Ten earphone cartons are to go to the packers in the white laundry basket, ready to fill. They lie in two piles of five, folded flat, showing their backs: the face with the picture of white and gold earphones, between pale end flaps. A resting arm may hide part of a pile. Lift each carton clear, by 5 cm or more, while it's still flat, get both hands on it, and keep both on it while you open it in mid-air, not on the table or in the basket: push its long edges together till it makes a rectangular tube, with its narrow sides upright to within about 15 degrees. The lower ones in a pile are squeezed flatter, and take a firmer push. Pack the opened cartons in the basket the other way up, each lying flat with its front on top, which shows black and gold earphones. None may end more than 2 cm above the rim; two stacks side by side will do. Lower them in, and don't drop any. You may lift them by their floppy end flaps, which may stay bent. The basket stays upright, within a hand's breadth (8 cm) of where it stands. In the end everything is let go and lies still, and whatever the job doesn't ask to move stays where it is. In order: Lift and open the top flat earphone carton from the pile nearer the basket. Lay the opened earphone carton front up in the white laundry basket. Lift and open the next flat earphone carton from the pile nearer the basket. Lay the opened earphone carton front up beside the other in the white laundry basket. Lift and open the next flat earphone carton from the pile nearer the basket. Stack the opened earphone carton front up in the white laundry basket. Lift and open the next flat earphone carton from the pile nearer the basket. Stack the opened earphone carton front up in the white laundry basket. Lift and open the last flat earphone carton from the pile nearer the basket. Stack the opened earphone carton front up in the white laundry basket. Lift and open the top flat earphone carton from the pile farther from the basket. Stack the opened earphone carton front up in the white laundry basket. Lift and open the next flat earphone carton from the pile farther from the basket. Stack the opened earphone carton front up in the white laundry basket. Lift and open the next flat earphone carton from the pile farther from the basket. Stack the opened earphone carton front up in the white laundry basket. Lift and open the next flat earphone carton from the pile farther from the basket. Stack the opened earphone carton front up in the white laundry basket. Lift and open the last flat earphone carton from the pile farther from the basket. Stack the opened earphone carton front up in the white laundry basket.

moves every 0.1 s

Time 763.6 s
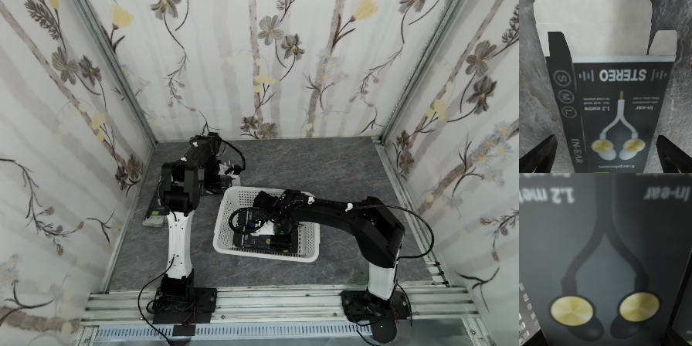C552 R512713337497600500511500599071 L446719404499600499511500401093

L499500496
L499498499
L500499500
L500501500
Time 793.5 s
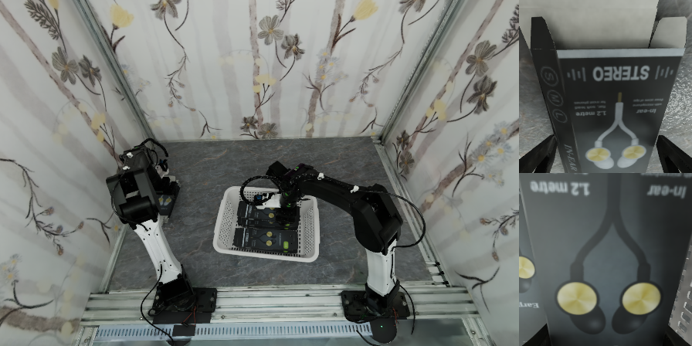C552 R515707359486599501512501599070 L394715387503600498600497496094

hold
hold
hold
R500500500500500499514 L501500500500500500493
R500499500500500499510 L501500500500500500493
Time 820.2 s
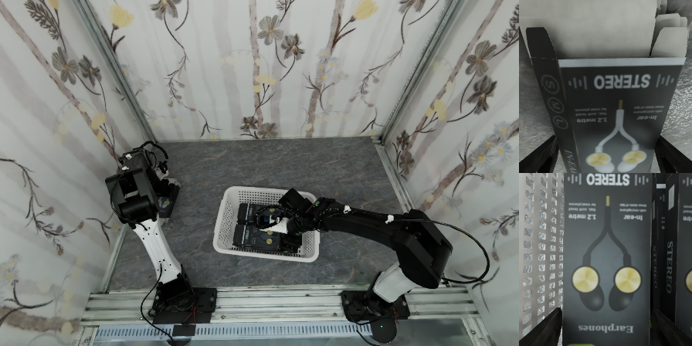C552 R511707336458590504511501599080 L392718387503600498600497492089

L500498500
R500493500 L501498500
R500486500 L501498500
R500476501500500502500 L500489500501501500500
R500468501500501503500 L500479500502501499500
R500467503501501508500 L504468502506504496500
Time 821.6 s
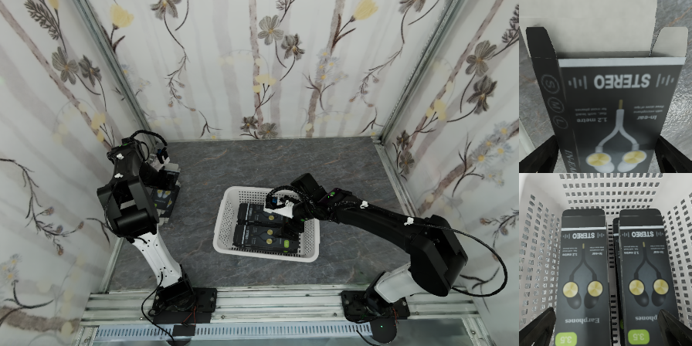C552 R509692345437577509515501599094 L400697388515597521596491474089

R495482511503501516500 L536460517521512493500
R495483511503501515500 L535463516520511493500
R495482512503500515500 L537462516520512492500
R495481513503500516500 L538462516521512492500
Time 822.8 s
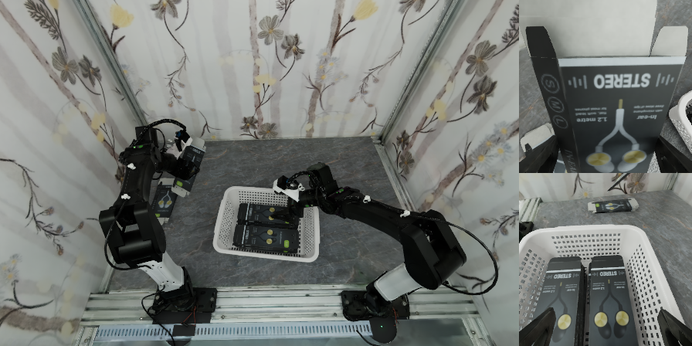C552 R506683358413548513517504598094 L431672395539575553583496445089

R498489513501499515500 L547461508519512488500
R498490513501498514500 L545462508519512488500
R498489513501498514500 L547462506518513487500
R499489513501498514500 L549463504518514486500
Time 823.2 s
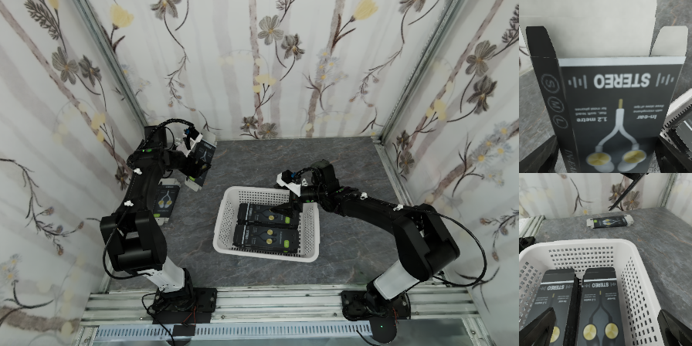C552 R506681363408536513516506599094 L444666396551565557577496436089

R500489511501498513500 L545464503517514487500
R501490511501497513500 L547465500517515486500
R501490511501497513500 L548465499517516485500
R501491509501498512500 L543467498515515486500
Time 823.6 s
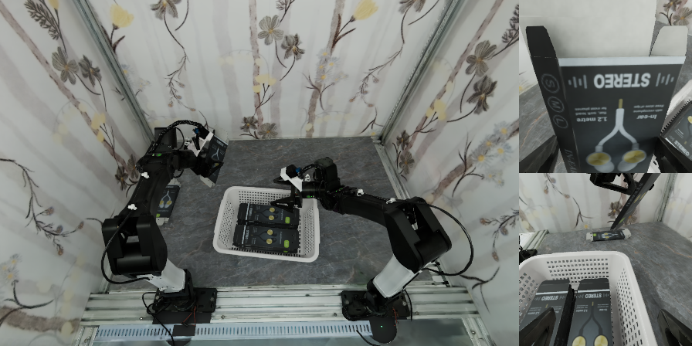C552 R506679368404526512514507599094 L456662395564553556568495427089

R502490509501497512500 L545467496515517484500
R502489509501497512500 L546467493515518483500
R503491508501498510500 L539471492513516485500
R503490509502498510500 L541471490514518485500
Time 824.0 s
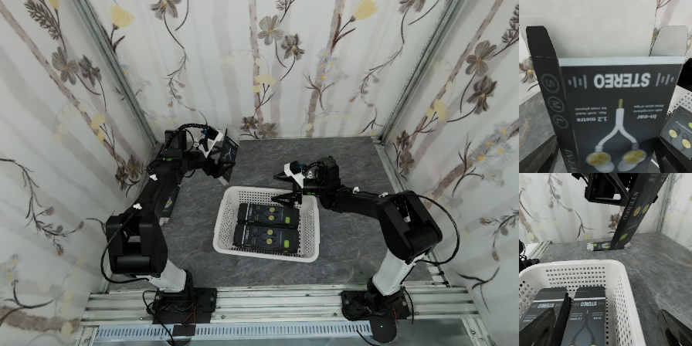C552 R506677371402516510511509599094 L468660394576541550558493419089

R503488509502497511500 L543470489514519483500
R504488511502497511500 L546474486514521482500
R504488512502497511500 L545477484513522482500
R504484512503497511500 L539479486512521483500
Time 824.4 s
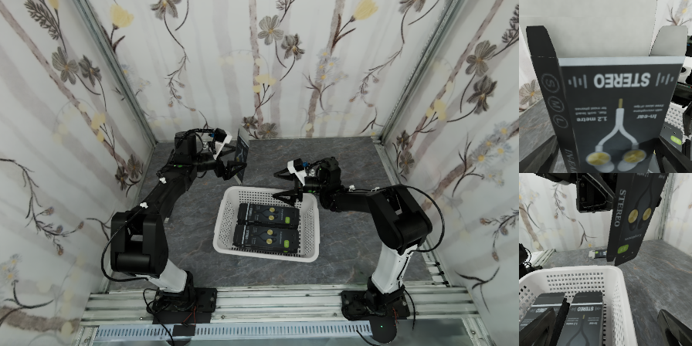C552 R507677374401507507508512599094 L480657390588525540543492410089

R503481512505496511500 L535482487511520484500
R504481511505497509500 L531484487510519485500
R504483509505497508500 L529485486509518486500
R504485508504497507500 L526486486509517488500
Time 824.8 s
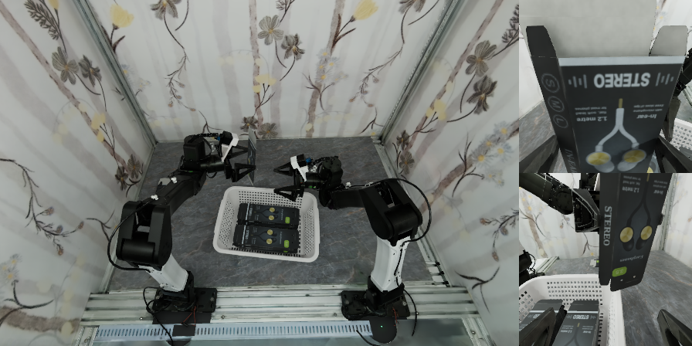C552 R508674377400499503503510600094 L489657388596512527528491404089

R504487508504497507500 L523487485509516489500
R504490508503498506500 L520488486509515490500
R505490507503499505500 L518490486508514491500
R504491505502500504500 L512490489507511493500
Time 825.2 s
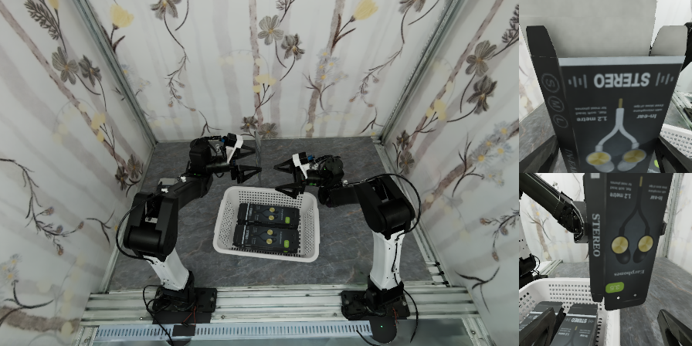C552 R508673379400494499499508600094 L494656386599503516517493402089

R504491505502500503500 L511491488506510494500
R503493506502500503500 L510492489506509494500
R503495506 L509495490505508495500
R504496507501500502500 L508497491504507496500
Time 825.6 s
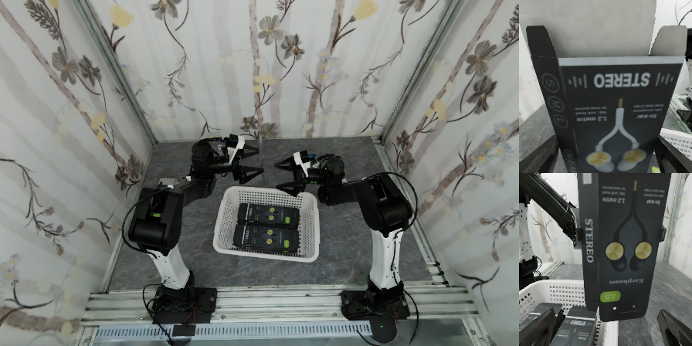C552 R509672379400492497496506600094 L497656384599498511510494401089

R504496506 L507497491504506497500
R504495508501500502500 L507496491504506497500
R504495507501500502500 L508498492504506497500
R504496507502500502500 L508500492503506497500
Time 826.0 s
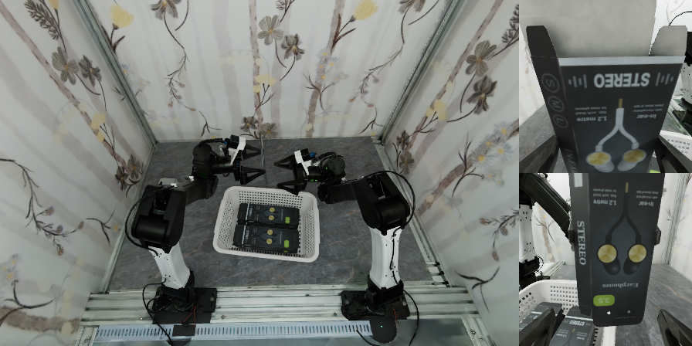C552 R509671381400492495494505600094 L498655383600495507506496400089

R504496507502499501500 L508500493503506497500
R504497506 L506498493503505497500
R503498505 L504498494503504498500
R503499504 L502497495504503499500
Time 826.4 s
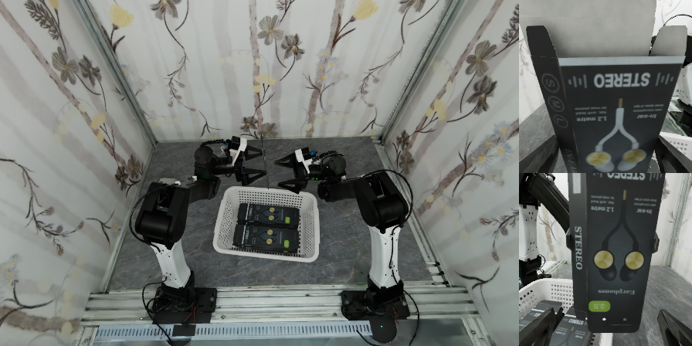C552 R510670381401492492492503600094 L500656382600493504504496400089

R502499504 L502498495503503499500
R502499505499503501500 L502498496503503499500
R502499505499503501500 L502499496503503499500
R502499505499503501500 L502499497
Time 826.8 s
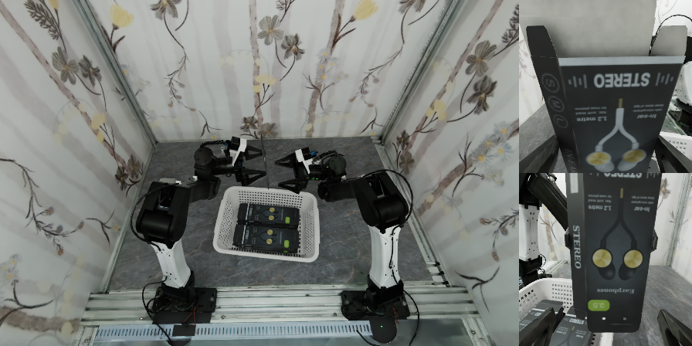C552 R510670381401492492492503600094 L500655381600492502502497400089

R501500504 L502499498
R500500504 L501498499
R500500503
hold
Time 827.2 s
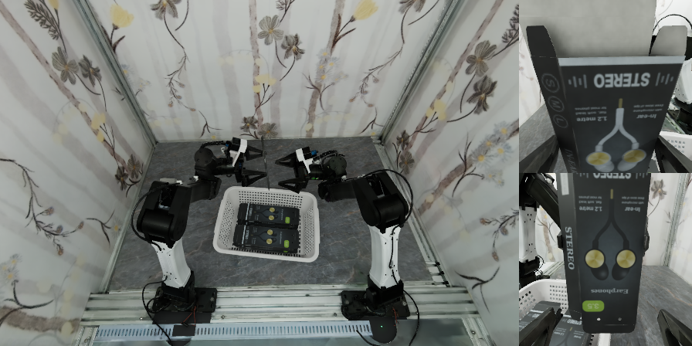C552 R510670382401491494494503600094 L500655381600492501501499400089

hold
L500499502
L500498501
L500498501
